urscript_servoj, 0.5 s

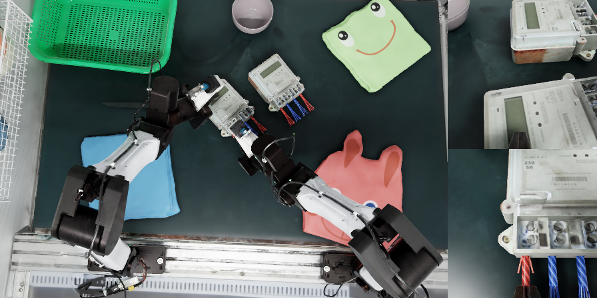R joints 44 109 50 14 -1 0, 319 19 30, 49 51 -71, 72 -70 -1, 5. L joints -15 112 56 15 31 26, 429 98 64, 48 -67 -57, -82 -58 -2, 0. Camera 175 59 940, 13 1 -99, 4 -100 0
servoj([0.7692, 1.8944, 0.8675, 0.2487, -0.0110, -0.0025]) # right
rq_move(241) # right
servoj([-0.2684, 1.9480, 0.9711, 0.2600, 0.5391, 0.4506]) # left
rq_move(255) # left

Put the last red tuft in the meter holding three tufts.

servoj([0.7686, 1.9416, 0.9424, 0.2176, -0.0050, 0.0005]) # right
rq_move(255) # right
servoj([-0.2693, 1.9534, 0.9638, 0.2404, 0.5322, 0.4424]) # left
